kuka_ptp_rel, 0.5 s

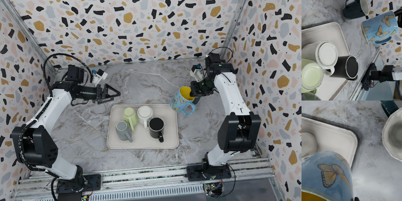R joints -4 90 84 -71 -22 -8, 325 -263 202, 23 35 -91, 18 -93 -32, 6. L joints -10 93 77 -48 59 -8, 323 107 241, 9 -88 -46, -34 -46 82, 95. Camera -171 -40 943, 54 -2 -84, -8 -100 -2

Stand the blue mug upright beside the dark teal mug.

R: PTP_REL {A1 -2.75, A2 -1.04, A3 -13.27, A4 13.66, A5 12.18, A6 -8.43}
R: GRIP(0.0)
L: PTP_REL {A1 -13.76, A2 6.73, A3 12.67, A4 -9.77, A5 -27.23, A6 6.45}
